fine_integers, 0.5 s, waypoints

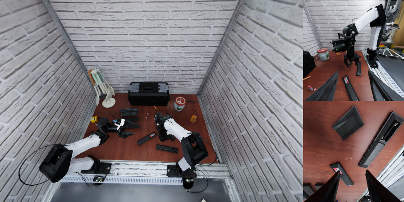R 218 -169 78, -6 5 -100, -97 -23 4, 59. L 207 38 243, 1 -100 -1, -100 -1 0, 70. Camera -112 -102 932, 63 2 -77, 3 -100 -1
21850,-16868,7773,-24583,19482,1147,5910,20651,3802,24302,12182,-12088,12097,6975

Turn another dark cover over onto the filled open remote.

18686,-25413,6895,-21736,23129,253,6014,20477,3778,24282,12130,-12103,11985,7006
